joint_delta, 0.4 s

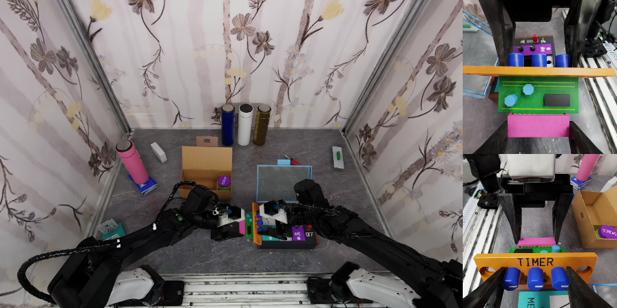R joints 34 62 37 -18 -41 -38, 174 -50 167, 7 85 -52, 100 -3 8, 65. L joints -37 72 32 1 43 34, 179 22 130, 2 -88 -48, -100 2 -8, 62. Camera -116 62 882, 62 -2 -78, -1 -100 1

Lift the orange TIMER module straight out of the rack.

R501498498507501499490 L508490499487506507509
